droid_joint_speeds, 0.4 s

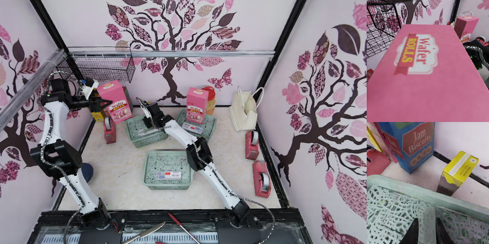R joints 41 156 147 -27 -2 -1, 538 155 119, 61 54 -58, 67 -75 0, 22. L joints 18 115 121 -60 64 50, 479 313 339, 55 -76 -35, -81 -59 0, 61. Camera -128 -59 891, 64 -1 -77, -1 -100 0

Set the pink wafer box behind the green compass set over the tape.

[0.00, 0.00, 0.00, 0.00, 0.00, 0.00, 1.00, 0.00, 0.00, 0.00, 0.00, 0.00, 0.00, 0.77]
